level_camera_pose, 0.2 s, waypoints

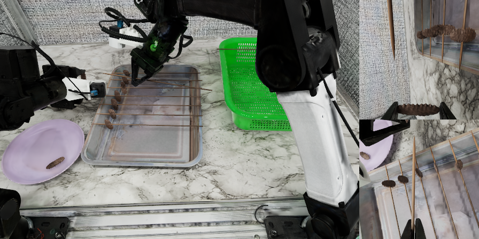R -120 364 458, -57 81 -11, 30 33 90, 2. L -273 377 481, 24 43 87, -4 90 -43, 45. Camera 500, -2 75 66, 100 2 0
R470591365443581489530533590002 L432594370524543587496590457045

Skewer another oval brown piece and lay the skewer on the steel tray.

R467592363441580488528535589000 L435593371527537589497593462043
